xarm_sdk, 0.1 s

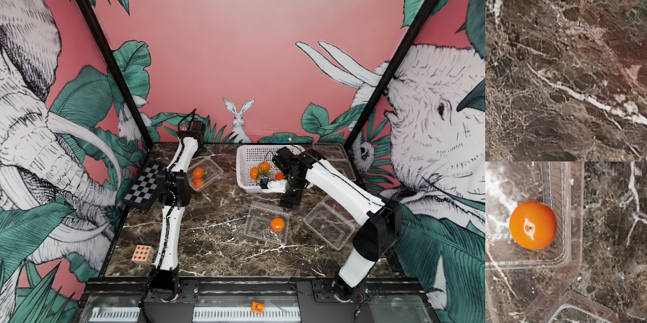R 271 -124 183, 4 1 -100, 96 -29 3, 79. L 580 314 88, 36 36 -86, 68 -73 -2, 79. Camera -122 61 882, 64 -1 -77, 0 -100 1
right.set_servo_cartesian([271.4, -123.5, 183.4, 178.1, -0.9, 73.4])
right.set_gripper_position(713)
left.set_servo_cartesian([579.9, 314.3, 88.3, -178.4, -30.7, 42.0])
left.set_gripper_position(712)

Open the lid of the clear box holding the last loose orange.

right.set_servo_cartesian([264.7, -104.4, 188.9, 173.6, -6.9, 73.7])
right.set_gripper_position(717)
left.set_servo_cartesian([580.3, 314.4, 91.3, -178.5, -30.9, 42.4])
left.set_gripper_position(721)
